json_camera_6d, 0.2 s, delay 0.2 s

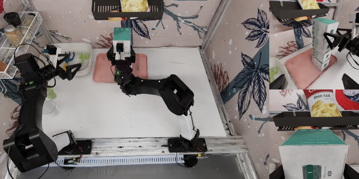R -66 -219 805, 1 -92 39, 100 2 1, 88. L -292 -135 725, 66 -52 54, 74 56 -37, 88. Camera 867, 1 -53 -85
{"right": {"position": [-0.066, -0.219, 0.805], "rotation": [0.021, -0.392, -0.920, 1.000, 0.020, 0.014], "gripper": 0.088}, "left": {"position": [-0.292, -0.135, 0.725], "rotation": [0.111, -0.647, -0.754, 0.745, 0.557, -0.368], "gripper": 0.088}}

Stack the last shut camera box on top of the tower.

{"right": {"position": [-0.063, -0.191, 0.786], "rotation": [0.019, -0.386, -0.922, 0.999, 0.043, 0.002], "gripper": 0.089}, "left": {"position": [-0.292, -0.135, 0.725], "rotation": [0.112, -0.647, -0.755, 0.745, 0.557, -0.367], "gripper": 0.089}}
